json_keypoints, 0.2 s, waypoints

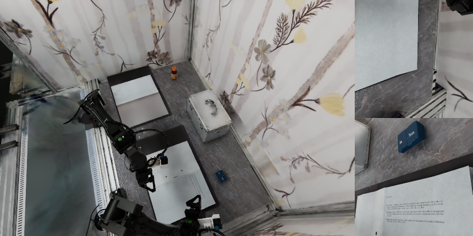R 354 -449 97, 69 50 -53, -4 -70 -71, 94. L 184 -286 171, 14 -71 -69, -2 -70 71, 74. Camera 229 -466 1012, 20 46 -86, 92 -40 0
{"right": {"points": [271.7, -508.2, 160.3, 356.6, -408.8, 137.2, 351.8, -488.3, 56.3]}, "left": {"points": [168.1, -200.9, 254.3, 183.6, -318.7, 204.4, 185.2, -253.0, 137.7]}}

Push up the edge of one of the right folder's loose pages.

{"right": {"points": [280.5, -511.6, 135.7, 364.9, -412.1, 110.6, 359.1, -492.4, 30.4]}, "left": {"points": [167.8, -200.7, 254.5, 183.9, -318.8, 205.3, 185.1, -252.6, 137.7]}}
